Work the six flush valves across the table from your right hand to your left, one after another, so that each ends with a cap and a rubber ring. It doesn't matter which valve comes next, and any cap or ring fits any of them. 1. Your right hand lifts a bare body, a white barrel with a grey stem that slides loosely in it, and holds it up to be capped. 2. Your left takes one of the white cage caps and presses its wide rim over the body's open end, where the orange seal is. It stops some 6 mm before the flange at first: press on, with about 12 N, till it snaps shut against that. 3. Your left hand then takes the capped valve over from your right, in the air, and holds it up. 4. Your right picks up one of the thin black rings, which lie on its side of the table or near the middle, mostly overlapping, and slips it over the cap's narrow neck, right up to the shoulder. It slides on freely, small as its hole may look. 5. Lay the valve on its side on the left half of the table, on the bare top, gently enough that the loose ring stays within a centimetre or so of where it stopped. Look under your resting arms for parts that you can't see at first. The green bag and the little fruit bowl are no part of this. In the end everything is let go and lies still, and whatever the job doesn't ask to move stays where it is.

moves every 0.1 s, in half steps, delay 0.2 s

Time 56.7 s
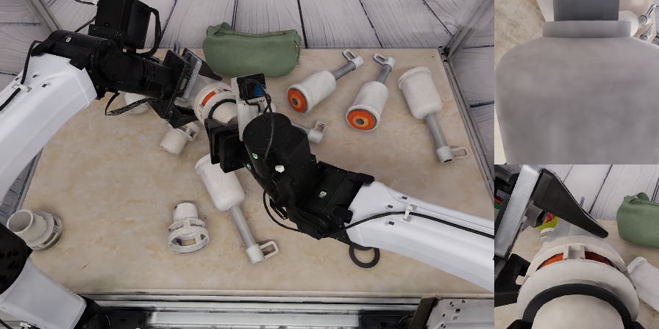C562 R487610335450531581587524544064 L482614348569567528545431556072

R502498499
R504496499 L497502500
R504496499
R524484472500502500510
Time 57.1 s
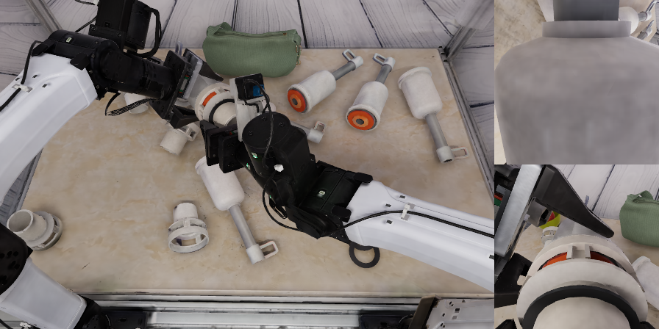C562 R487611335449531580586524545076 L482614348570567527545431556072

R544472446500504500510
R563466424499506498506
R569472412498506497500
R562492423495506494500
R556516435493506490500
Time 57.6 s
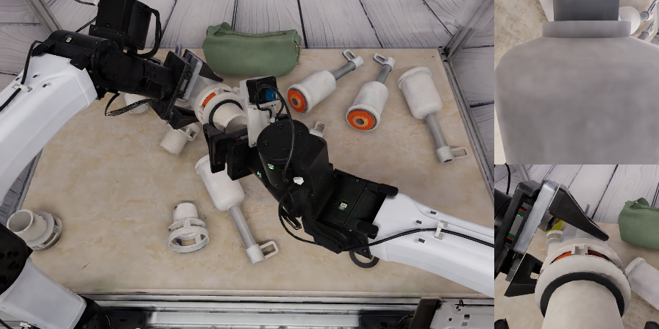C562 R491604328448528581585525546085 L482614348569567526545431557072

R534578456470502470500 L467516493500510513490
R517628469449498453500 L435534484501522524490
R506664475426496436500 L393548481502534536490
R504680469411494427500 L359558487504538545490
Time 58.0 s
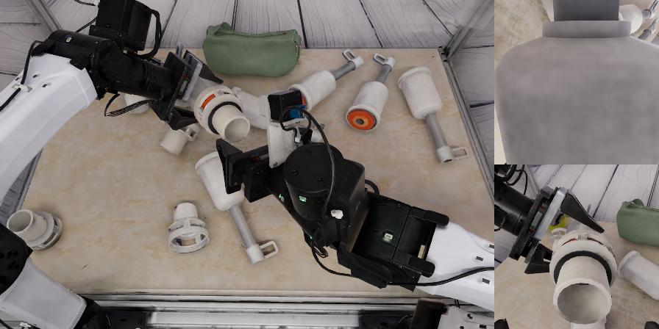C562 R496602319449532580586524546085 L481615346569568524548432555072

R508670464406494426500 L345568495505540549490
R515658461407494428500 L346576496504540552490
R519644455407494428500 L351576496506540551490
R524634452408494429500 L352572497506538551490
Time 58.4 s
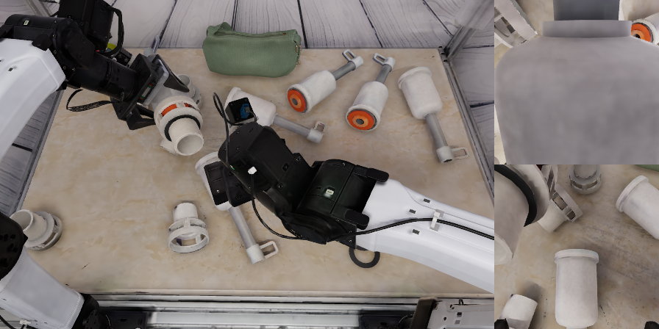C562 R491624318462571559590512543085 L461618347558579521568439542072

R521610459421496439500 L351570496501536547490
R522584463436496448500 L350572494496534544490
R516534475464498472500 L347574491487534543490
R507492490488500491500 L346576486482534542490
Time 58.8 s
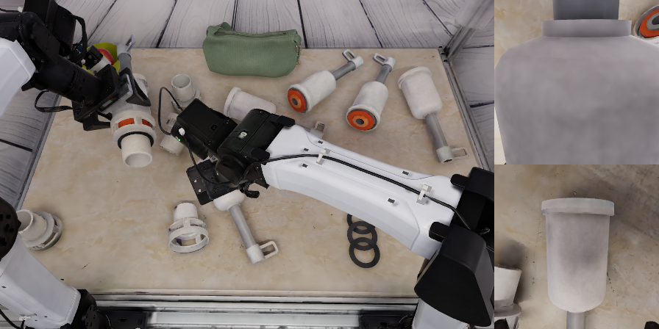C562 R487643318484595527590503543085 L439625348542589518585454526072

R516482488 L348572488482532542490
R517486489 L348570488483532541490
R519490488 L346566486483532541490
R519490488 L344566490486532541490
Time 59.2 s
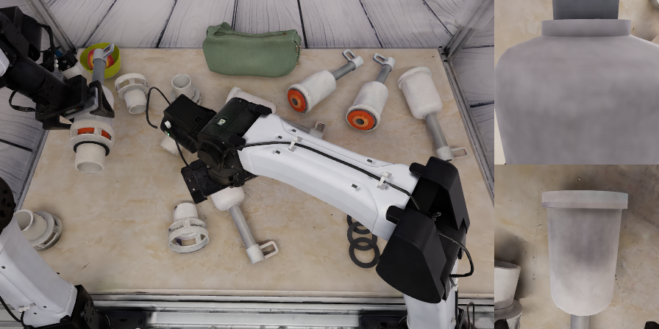C562 R486645318488597520590502543085 L416633349526596513595472515072

R520490487 L351568493488528540490
R520490487 L359572497491526537490
R519490488 L395584507495516529490
R516490491 L427596513499508518490
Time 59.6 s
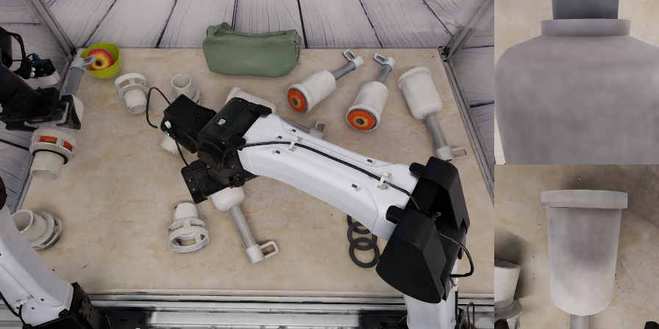C562 R486645318488597520590502543085 L394640349509599509600490502072

R512492493 L462606503494502509490
R508496497 L482610493491498502490
R504502499 L492594486487496500490
R503504500 L494576482486496498490
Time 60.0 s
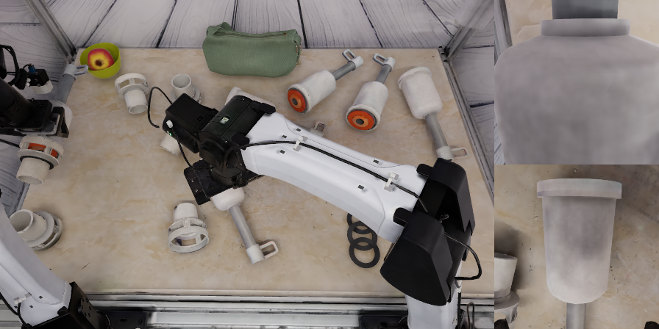C562 R488643316490598519590501543085 L384649351501599511600499497072

R501506502 L494554479486496498490
R501506502 L495544476486496498490
R501504502 L498540474486496498490
R501504502 L499540476486496498490
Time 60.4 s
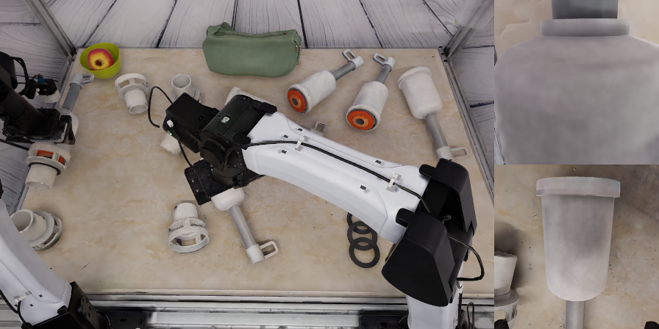C562 R488643316490598519590501543085 L384655351501599510600499497072

R500504500 L497538477486496498490
R500504500 L496534478486496498490
R500504500 L496534478486496498514
R500504500 L497532480487496500514
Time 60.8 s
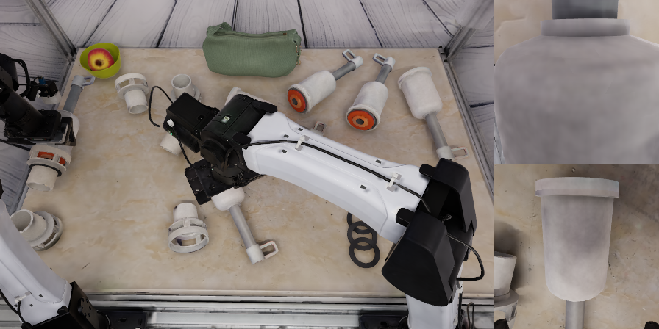C562 R488643316490598519590501543085 L384656351502600510600499497072

R500504500 L498526481489496498512
R500504500 L498518484492498499500
R500504500 L499512488493498498500
R500504500 L500508490
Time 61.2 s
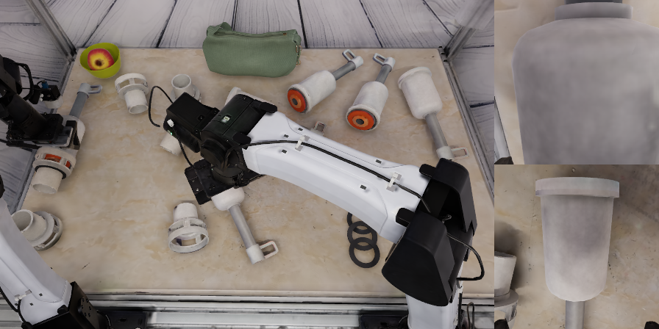C562 R488643316490598519590501543085 L384659350502600507600498497085

L500504493
L502500496
hold
hold
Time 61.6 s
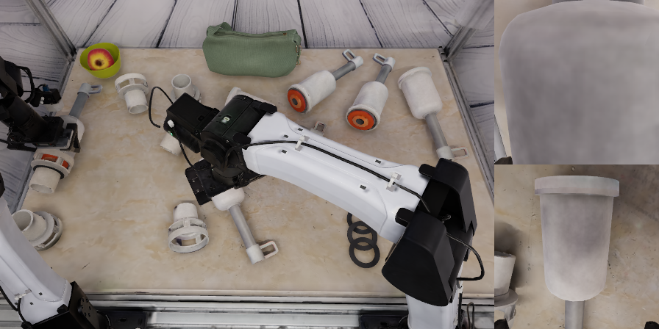C562 R488643316490598519590501543085 L384660348502600504600498498085

hold
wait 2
L502480496497500500500
L504464489
L506436485494500499500
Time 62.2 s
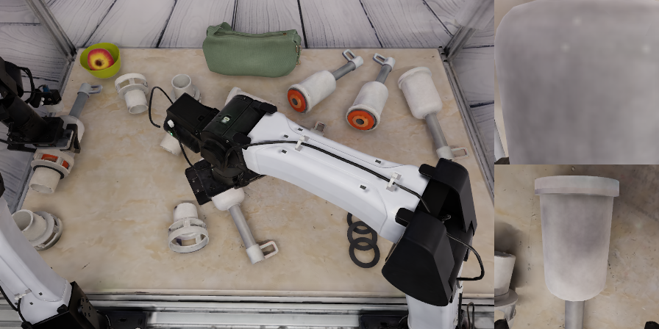C562 R488643316490598519590501543085 L384660348503600503600497498085

L506414485496500498500
L505396494500498500500
L508392497504498502500
L528402534528488507494
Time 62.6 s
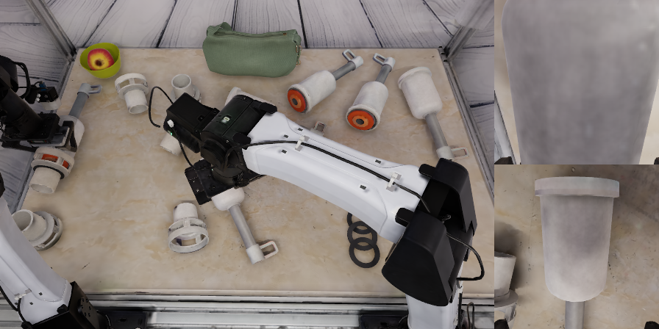C562 R488643316490598519590501543085 L384654346504600499600496499085

L549410571548480511494
L584426604568468513500
L610436638584464514500
L621456636584460511500
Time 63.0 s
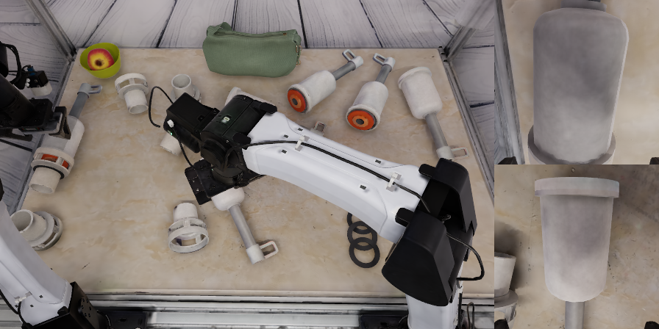C562 R488643317490598519590501543085 L388645350501600508600498505079

L616464633583456510500
L607466624580454509500
L605462621581454511500
L592464594566468510500
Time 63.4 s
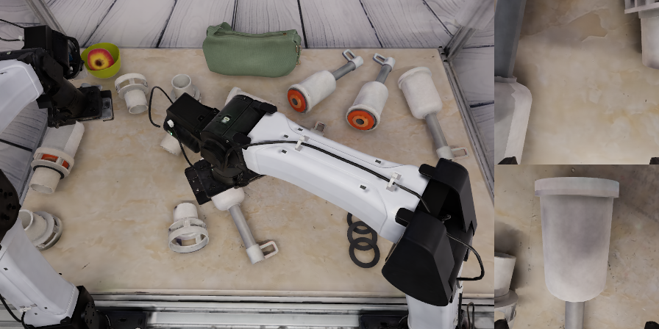C562 R488643317490598519590501543085 L411647363493594534598501518079

L581476567547480509500
L541476544532486506500
L511482532521488504500
L494484522515490503500
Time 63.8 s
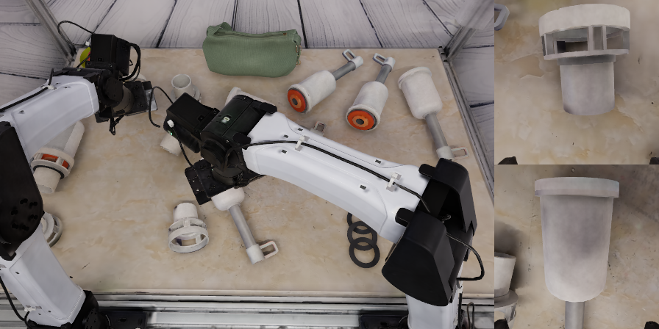C562 R488643317490598519590501543085 L429648372485584553596500527079

L495484519512494503500
L496484518512496503500
L499484518512498503500
L499488516511498502500
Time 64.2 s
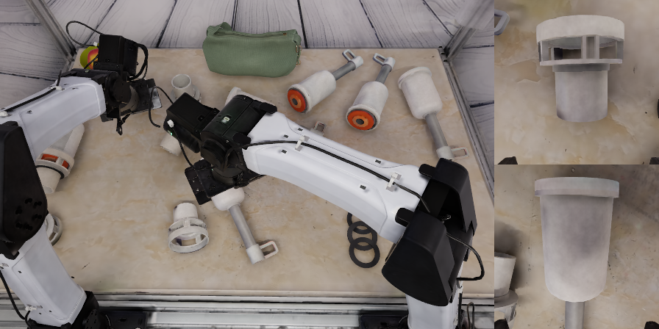C562 R488643317490598519590501543085 L429648373482582555595500531079

L500492510507500502500
L500496503
hold
hold
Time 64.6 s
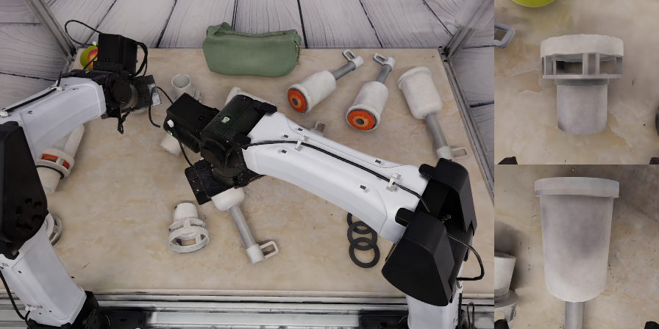C562 R488643317490598519590501543085 L429647375480579558595500533079

hold
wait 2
R492516503504500505500 L498516514502502499500
R486532508506502508500 L496536531503502498500
R483554511507502510500 L491562544
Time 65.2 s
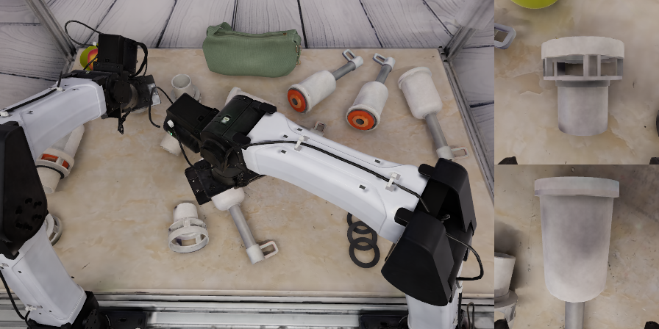C562 R488643317490598519590501543085 L429647376480579559595500533079

R479558516510504513500 L487580553
R479560519508502511500 L484570552
R481558522506500508500 L487546555503504498500
R481550522505500506500 L493516553508504497500
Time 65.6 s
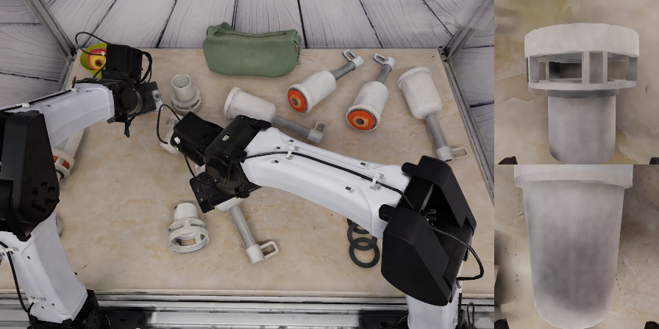C562 R489655316491598519591501542085 L427658379480580557594501533079

R485548519 L498502550509504496500
R491536514502500503500 L500494533508502497500
R495524514 L501492522505502496500
R497508510501500502500 L501494514
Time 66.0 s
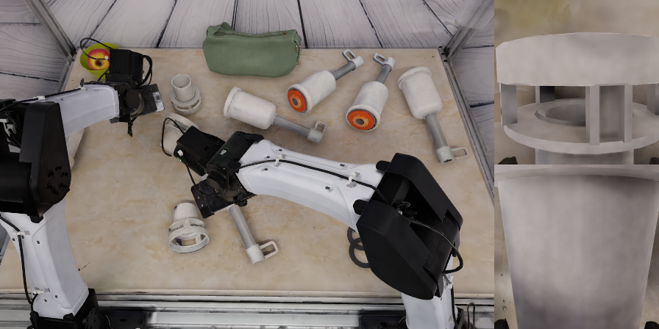C562 R487664317490598520591501542085 L425664384480579557595501533079

R499500506 L501492514
R499498506 L501494514
R498496504 L501494514
R498496504 L501494514
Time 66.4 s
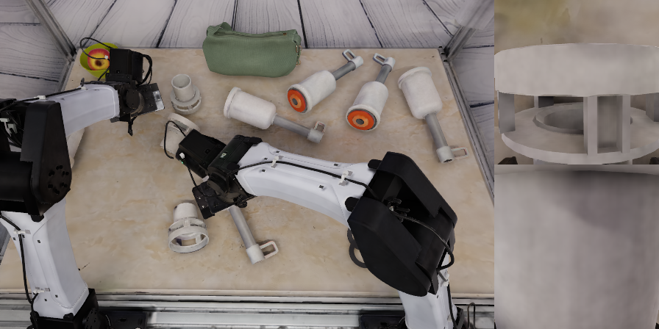C562 R487667318490598520591501541085 L425664385480579558595501533079

R498496504 L500494513
R499496506 L500500507
R498496504 L501504502
R498496504500498500469 L502504499498500501460
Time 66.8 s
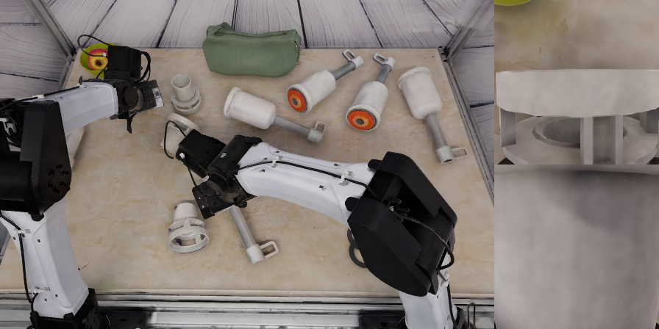C562 R487667318490598520591501541085 L425663387481579559595499532079

R497496502500498500469 L502502499500500500460
R497496502498498501482 L500500500500500500473
R498496501500498500485 L503500500500500500483
R498496501500498500485 L503500500500500500483
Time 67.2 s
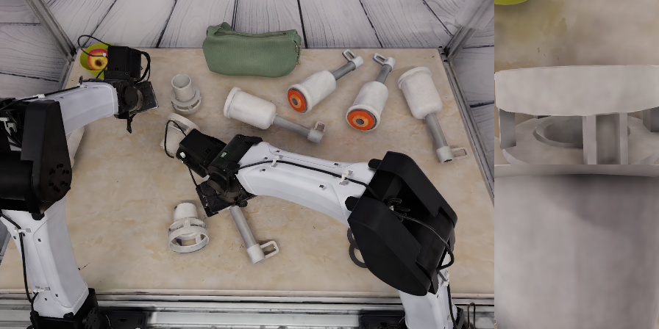C562 R487667318490598520591501541070 L425663387481579559595499532052

R498496501500500500485 L502500499500500500483
hold
hold
hold
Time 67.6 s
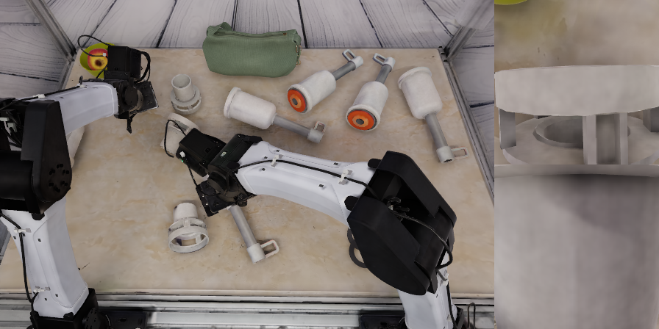C562 R487667318490598520591501542070 L425663387481579559595499532052

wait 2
R507472492499500498490 L502474489497500500490
R515450486496500495490 L503448478494500499490
R521414481495500494490 L505412461492500499490
R523384477496500495490 L509378446492502499490
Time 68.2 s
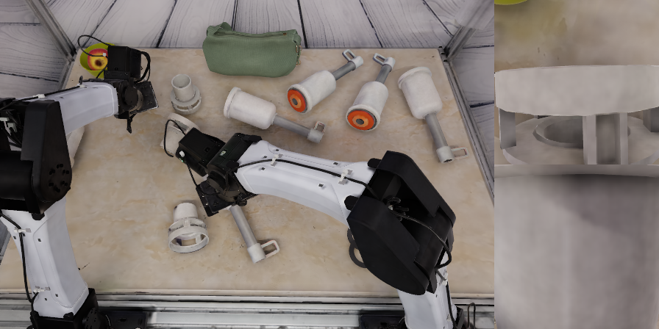C562 R488666318491598519591500541070 L425663387481579558595499532052

R527372482507484492490 L526358422497510487490
R532370486514468489490 L546356405501520474490
R542388496533442480490 L563390364492530463490
R547406502545424473490 L572430334481536459490
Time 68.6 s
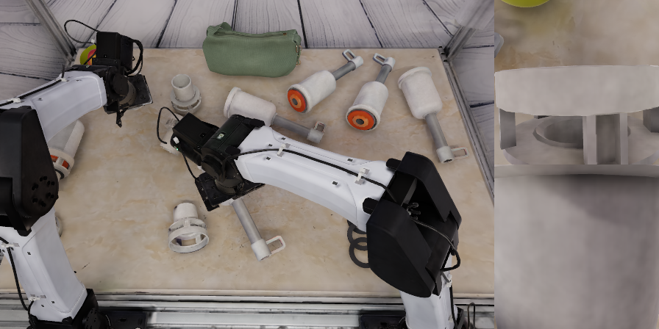C562 R490654317495598517590497544070 L426650380484581556595498530052

R548424504554414469490 L576462316470540457490
R543434507560412470490 L577472311467542457490
R532434519567412476490 L580468311466542455490
R519430525572412483490 L581464310466544453490
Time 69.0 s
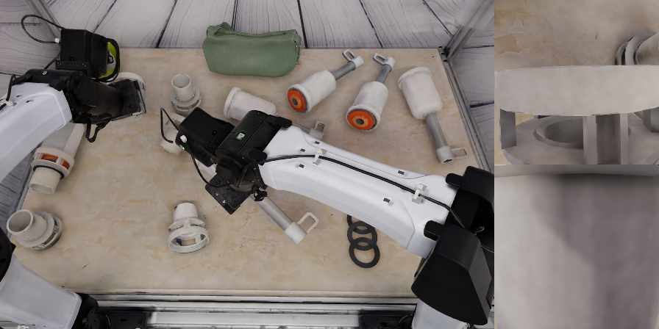C562 R498643316498595532569478569070 L435636358508585552597481517052

R507420532577412492490 L585458312467544450490
R497414535580412499490 L588456312466544448490
R489410538583412507490 L595454314464546447490
R486408538584410514490 L599450316463546445490
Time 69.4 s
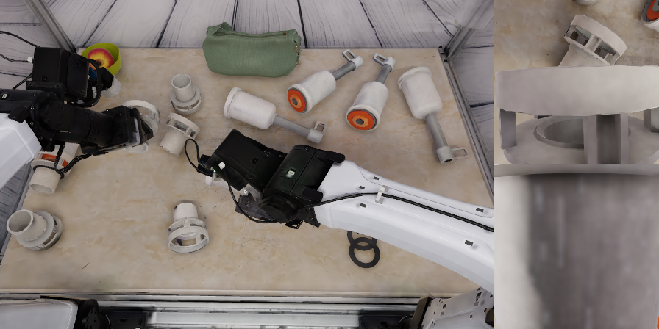C562 R506638317490584553529452583070 L445630334535586538592461502052

R479408539583408523490 L605446322462548443490
R469406531582404528490 L608442325464548442490
R460406523579398538490 L611436335464548439490
R455406517577394545490 L614430343464548437490
